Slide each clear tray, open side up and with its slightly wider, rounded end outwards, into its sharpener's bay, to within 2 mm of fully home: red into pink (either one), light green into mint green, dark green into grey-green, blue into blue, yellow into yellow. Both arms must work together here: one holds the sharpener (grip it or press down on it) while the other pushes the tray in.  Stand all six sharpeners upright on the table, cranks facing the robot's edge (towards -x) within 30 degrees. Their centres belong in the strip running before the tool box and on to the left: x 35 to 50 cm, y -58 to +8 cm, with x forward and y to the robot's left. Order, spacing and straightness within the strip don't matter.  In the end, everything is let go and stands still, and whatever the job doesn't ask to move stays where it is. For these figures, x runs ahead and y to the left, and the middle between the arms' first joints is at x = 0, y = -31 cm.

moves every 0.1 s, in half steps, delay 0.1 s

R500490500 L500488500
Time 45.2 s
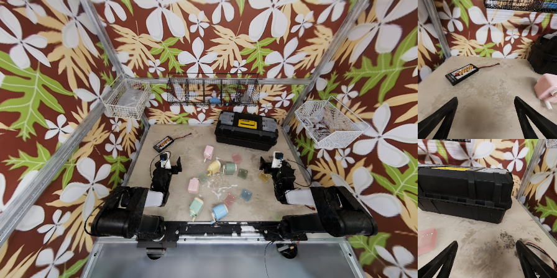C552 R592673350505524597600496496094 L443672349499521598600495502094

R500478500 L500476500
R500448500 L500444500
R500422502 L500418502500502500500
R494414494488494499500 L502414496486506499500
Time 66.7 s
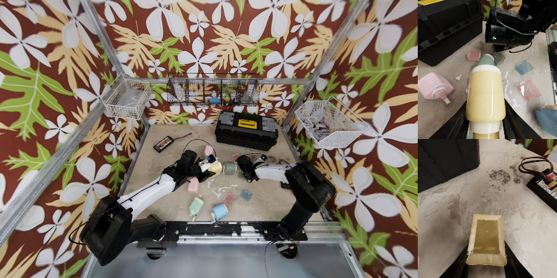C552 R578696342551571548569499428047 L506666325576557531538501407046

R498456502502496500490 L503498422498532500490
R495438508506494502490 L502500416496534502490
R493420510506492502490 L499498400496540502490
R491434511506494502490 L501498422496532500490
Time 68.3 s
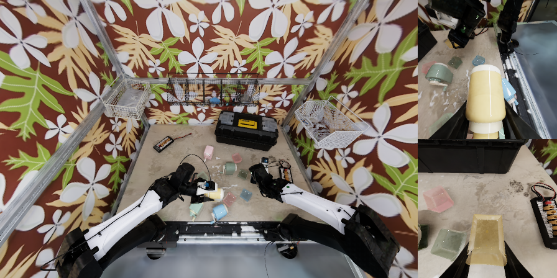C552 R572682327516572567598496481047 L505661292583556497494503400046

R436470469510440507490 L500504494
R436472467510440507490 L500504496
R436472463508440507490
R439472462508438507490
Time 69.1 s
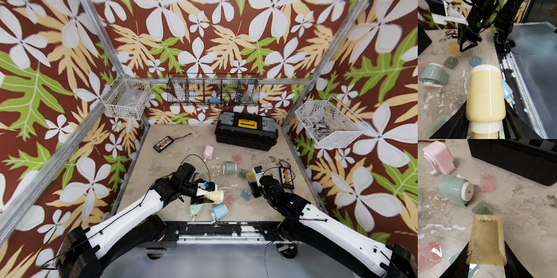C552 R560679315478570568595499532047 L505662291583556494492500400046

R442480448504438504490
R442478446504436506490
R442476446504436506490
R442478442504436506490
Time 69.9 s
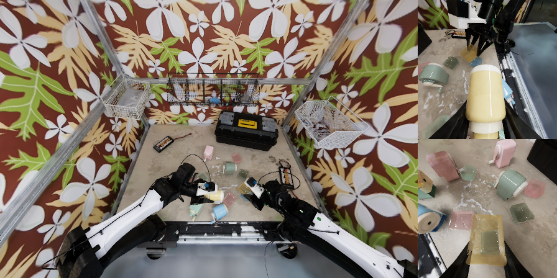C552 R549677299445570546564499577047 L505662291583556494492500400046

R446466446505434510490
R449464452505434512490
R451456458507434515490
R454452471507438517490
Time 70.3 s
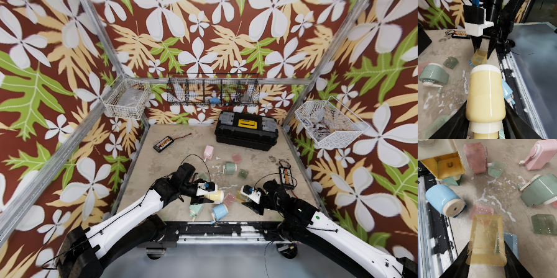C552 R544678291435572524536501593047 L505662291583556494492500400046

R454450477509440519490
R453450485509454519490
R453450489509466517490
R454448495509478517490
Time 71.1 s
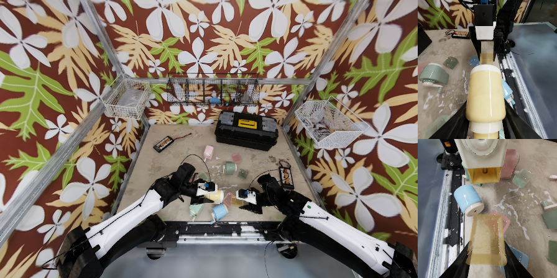C552 R538677287430571507512503599047 L505662291583556494492500400046

R459450509509496517490
R467454514509498515490
R473456514509500515490
R475456514509500515490
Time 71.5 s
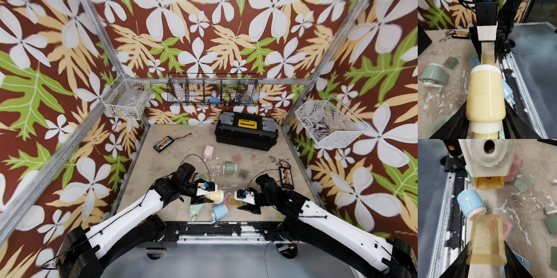C552 R536676287429570505510503599047 L505661291583556494492500400046

R475458514509500515490
R475458512509498513490
R479464511507498511490
R485476507505498508490
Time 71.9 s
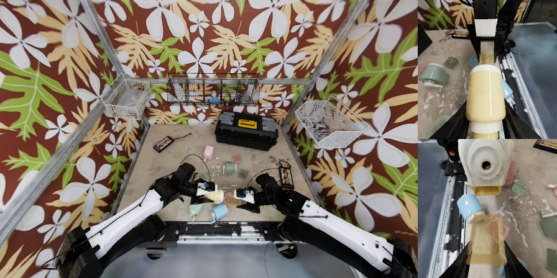C552 R534673288427568507510501600047 L505661291583556494492500400046

R494490502
hold
R500502496
R500502496
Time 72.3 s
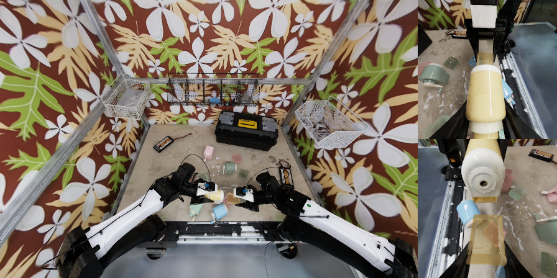C552 R533671289425566508510499600047 L505661291583556494492500400046

R500502496
R500502496
R500502496
R500502496
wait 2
R502504498
R492504499498494498490
R482504499498490496490
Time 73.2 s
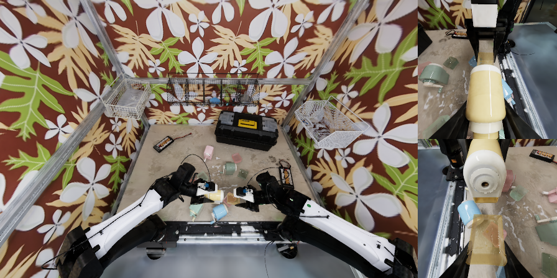C552 R532671289425566507509499600047 L505661291583556494492500400046

R474500500500490498490
R470490504504494500490
R469482510508498505490
R471478514508500505490
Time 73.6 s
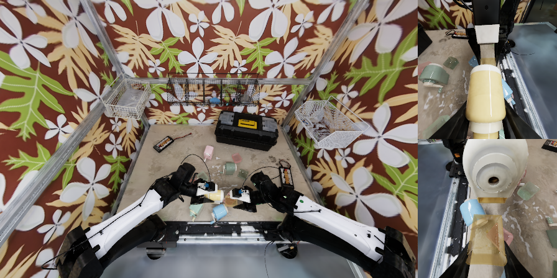C552 R529673287427569500504503600047 L505661291583556494492500400046

R479482519508504503490
R485488519506506502490
R489488517506506502490
R489490517506506500490
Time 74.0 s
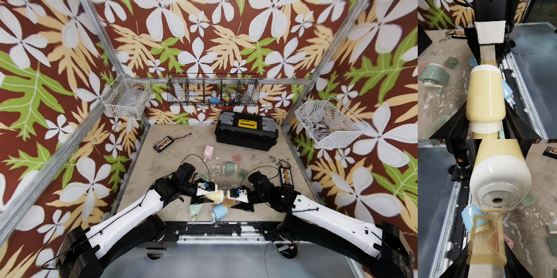C552 R526672287426567500502503600047 L505661291583556494492500400046

R487490517506506500490
R489486517506506500490
R493482518506506500490
R495480516506506500490
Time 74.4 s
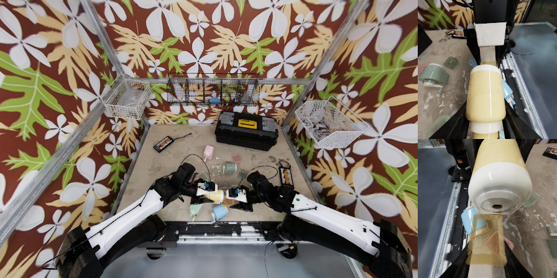C552 R525672287426567500502503600047 L505661291583556494492500400046

R497480514506506500490
R499486512504506498490
R501490512504506498490
R503492510504506496490
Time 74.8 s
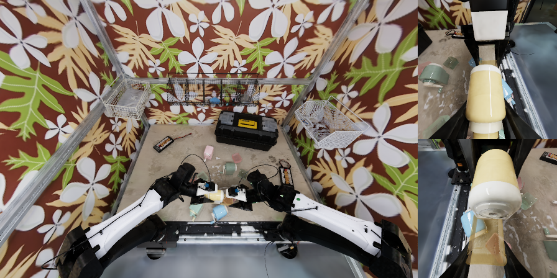C552 R524669288425566501502502600047 L505661291583556494492500400046

R503494510504506496490
R503494510504506496490
R503494510504506498490
R501494508
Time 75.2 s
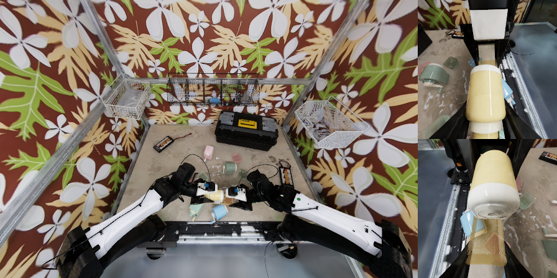C552 R524669288426567502503501600047 L505661291583556494492500400046

R502496506
hold
hold
hold
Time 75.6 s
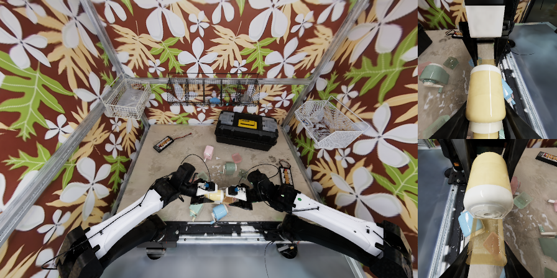C552 R525669289426567504505500600047 L506661291583556494492500400046

R496498500494500502490
R492498499490498501490
R492498501496498502490
R490498501502498502490
R492500497508498501490
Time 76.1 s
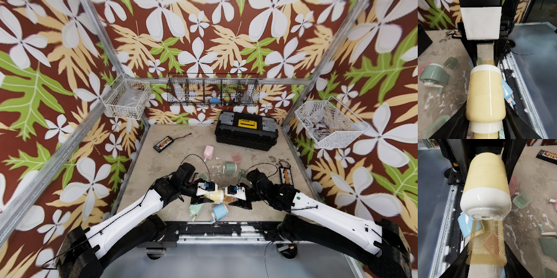C552 R524669289427568503505501600047 L506661291583556494492501400046

R492500499512500501490
R490500497506500502490
R492500499498500504490
R492500501492500503490
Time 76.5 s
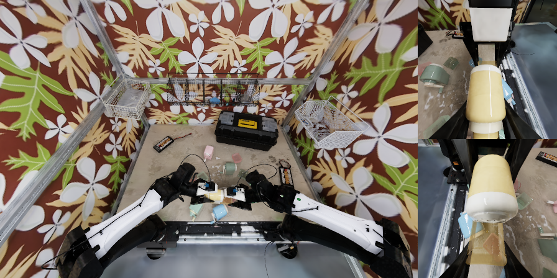C552 R523669289427568505505498600047 L506661291583556494492501400046

R490500503488498505490
R486500501492498503490
R484500501500496500490
R482500499
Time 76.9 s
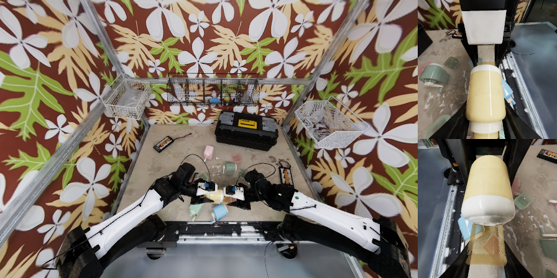C552 R523669289427569503506501600047 L505661291583556494492501400047

R480502503502498498490
R484502503
R482504503
R482504503
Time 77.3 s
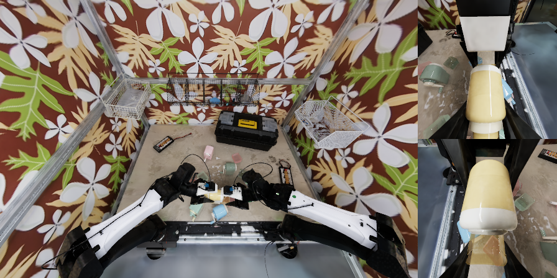C552 R521669289428570503505500600047 L505661291583556494492501400047

R480506503
R480506503
R486506503
R490504501
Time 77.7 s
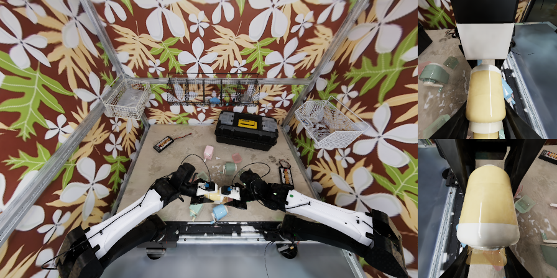C552 R518669289428569503505500600047 L505662291582556494493500400047

R494504502
R496504502
R496504502
R496504502
R496504502
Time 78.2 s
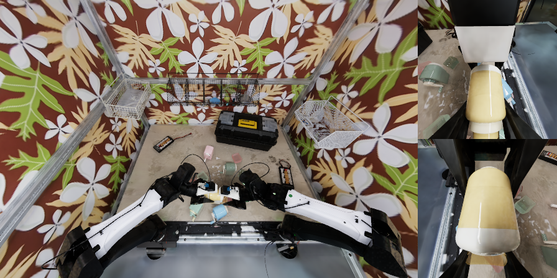C552 R518669290428569504505500600047 L505662291582556494493500400047

R498504500
R500504498
R502504498
R502504498
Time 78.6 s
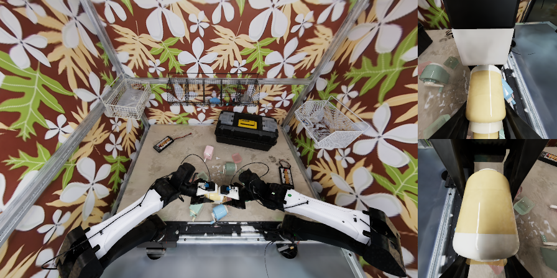C552 R517669290428569504505500600047 L505662291582556494493501400047

R502504498
R502504498
R502504496500506498522
R502504496502512498522
R516504497502510506520
R530500502503510516500
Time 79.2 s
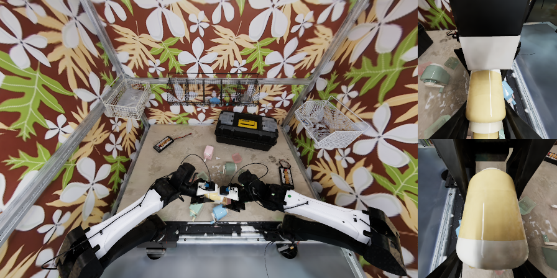C552 R517670289428569504506500600068 L506661292583556494492501400047

R528498504505506516500
R522488504503504518500
R516484499503500516500
R520488497501500516500
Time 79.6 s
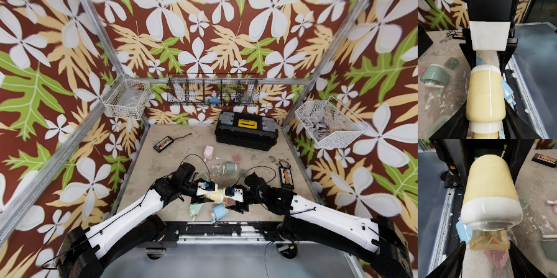C552 R522670289424564508510499599068 L506661292583556494492501400047

R520488495501498514500
R516490495501496512500
R516492495501496510500
R519494493501496510500
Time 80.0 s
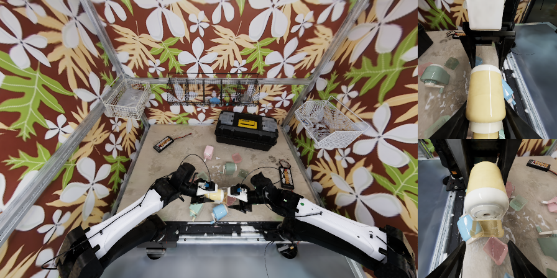C552 R524668289421560509511499599068 L506661292583556494492501400047

R517498493501496508500
R511500493500496506500
R507504492
R505506492
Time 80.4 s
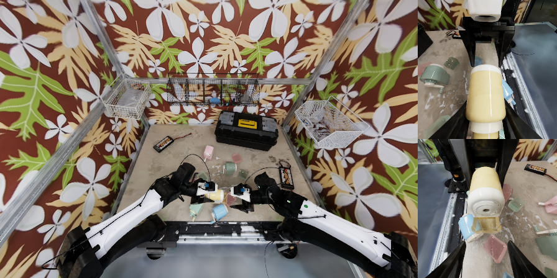C552 R526666289418557509511499599068 L506661291583556494492501400047

R506506494
R506506496500498500460
R504504496502498500460
R502502498502498500477
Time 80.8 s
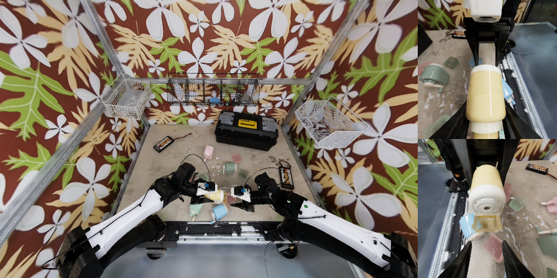C552 R526667289418557508510500600039 L506661291583556494492501400047

hold
hold
hold
hold
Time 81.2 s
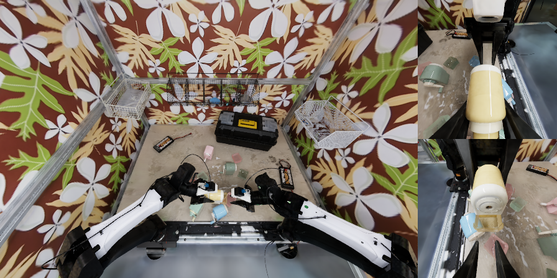C552 R526667288418557508509499600027 L506661291583556494492501400047

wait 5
R484502501
R466504504
R451502507
R441498512
R444484520506506506500
R446468524509508511500
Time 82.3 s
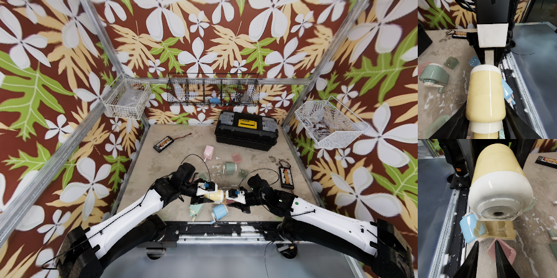C552 R522673287421561503506503600027 L506661291583556494492501400047

R450460527509508513500
R450464523507508511500
R463470519507506509500
R471470516507506509500
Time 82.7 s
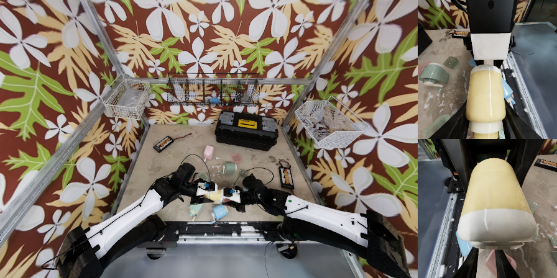C552 R517672288421561505508502600027 L505662291582557494493500400047

R475464516509504511500 L504494502
R475462516509504511500 L504494502
R475462516509504511500 L504494502
R475462516509504511500 L504494502
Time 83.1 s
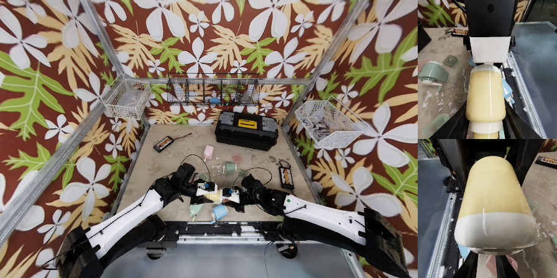C552 R516673288421561505508503600027 L505662291582557494493499400047

R497462514509502511500 L504494502
R515462509509500513500 L504494500
R522462508509500513500 L504494500
R530476498506498506500 L504496500
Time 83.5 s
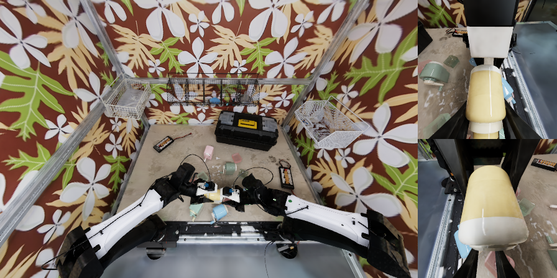C552 R517670289420559508511500599027 L505662292582556495493501400047

R535500492498496494500 L500498496
R539518487495496486500
R535528484491496483500 L498502500
R535528480491496483500 L496504500
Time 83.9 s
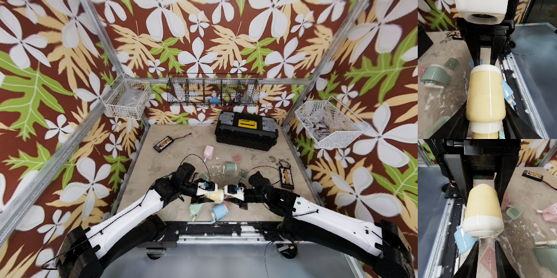C552 R519664291418556512511496599027 L506661292583555494492501400047

R535526482489496483500 L496504500
R537524483491496483500 L496504500
R537524483491496485500
R537526481489496483500
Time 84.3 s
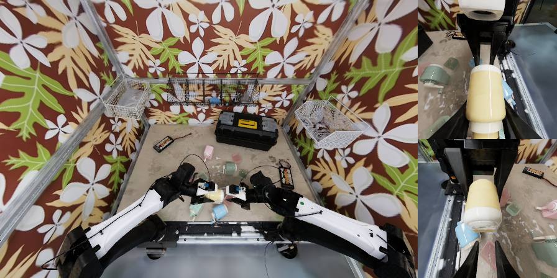C552 R522664291420558512511495599027 L506661291583555494492501400047

R531526480489496485500
R525526482489496487500
R521526481491496489500
R521524483491496491500
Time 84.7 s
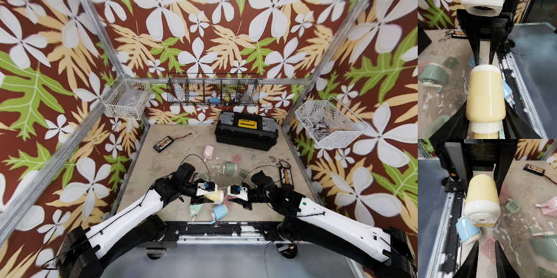C552 R524665290421561511511496599027 L505662291583556493492500400047

R519522483491496491500
R519522483491496491500
R515522485491496491500
R511518489492498493500
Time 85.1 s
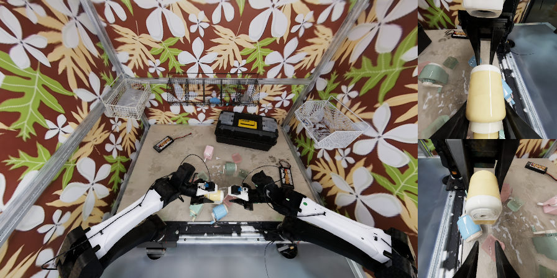C552 R525666289422562509510497599027 L505662291583556493492500400047

R507514492
R504510494
R502508498
R502506498
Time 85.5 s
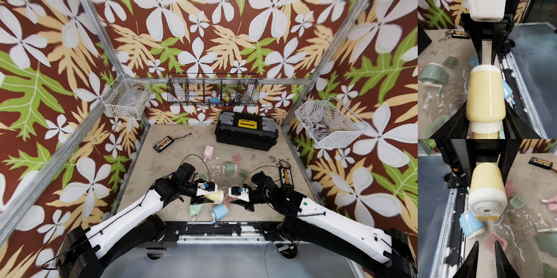C552 R526667288423564508509499600027 L505662291583556494492500400047

R502506498
R502504500
hold
hold
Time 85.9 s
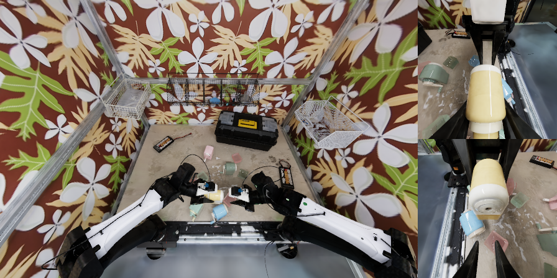C552 R526668288424564507509500600027 L505662291583556494492500400047

hold
R509502511502502500540 L498488506500492498490
R517506519500502500540 L493480514500484496490
R538512537500506498532 L482462525501474492490
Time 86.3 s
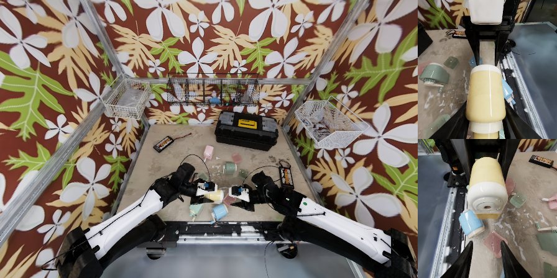C552 R527668290424564509511499599066 L505660292583555496494502400047

R551516546500506498511 L476454534497466488490
R547520537498502496506 L476458534495466490490
R550524534498500496500 L473470540495468488490
R550524534496500494500 L469480546495468486490
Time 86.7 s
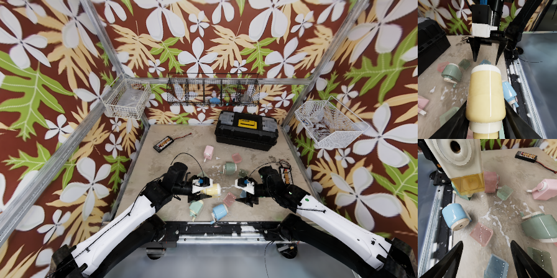C552 R536670299425565515519499598077 L501653296586550510509503400047

R553522540498502496500 L464486552495468484490
R553520544498504494500 L462502553497470484490
R553514546498504496500 L460516553497472484490
R551508550500506496500 L460524553497474484490
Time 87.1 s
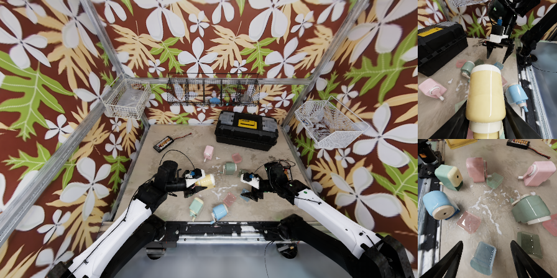C552 R546675307430568519527501596077 L494652306585544528529503404047

R550504554502504496500 L458524557499474484490
R548504554502504498500 L458520559501474486490
R548506554500504498500 L458520561503474488490
R547508549500502498500 L455524563503472490490
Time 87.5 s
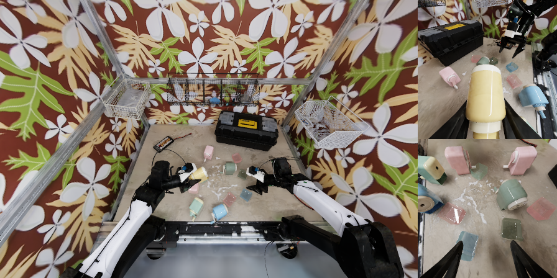C552 R555678316433570523534501594077 L486655315582540541544502410047

R545506549500500498500 L453528565501472492490
R545506547500500500500 L451528565500470494490
R534504536 L451526569502470494490
R522502526500498500500 L447528570504468496490
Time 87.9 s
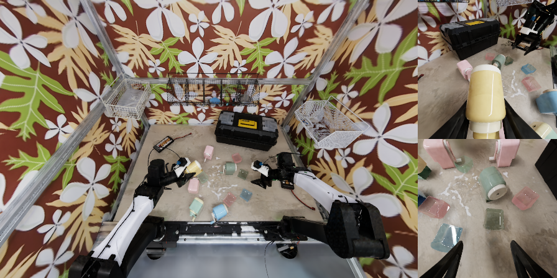C552 R565681325435572527539501592077 L477660326574539554559500419047

R513498517 L445530572502466496490
R505496510 L443530572502464496490
R502494506 L443526574504462496490
R496496500 L441526574504462498490
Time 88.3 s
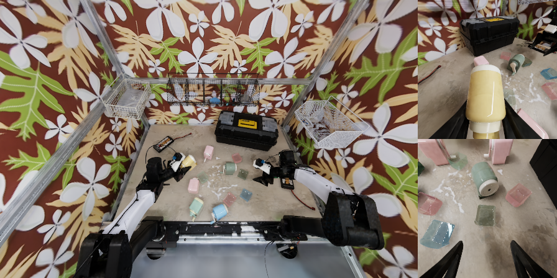C552 R567681327436572527538499592077 L469665337564539566572499430047

R496494500 L439526574506460498490
R496494500 L435524576506460498490
R496494502 L435522576506460498490
R496496500 L432518577508460499490
